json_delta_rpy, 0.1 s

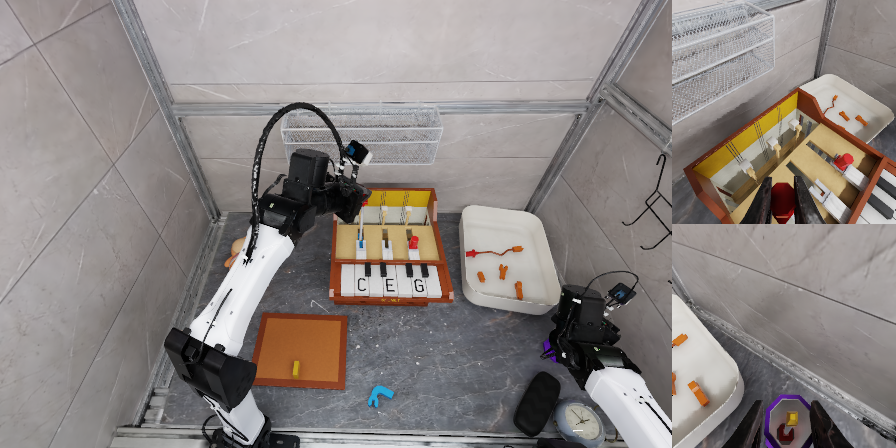R 280 -439 190, 53 -73 -43, -80 -60 2, 35. L 431 88 402, 67 -61 -41, -68 -73 -2, 17. Camera -102 92 877, 67 7 -73, 8 -100 -2

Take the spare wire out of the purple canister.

{"right": {"grip": 0.39}, "left": {"position": {"x": -1.1, "y": -0.9, "z": -13.9}, "rotation": {"roll": 0.1, "pitch": 0.6, "yaw": 0.0}, "grip": 0.00}}
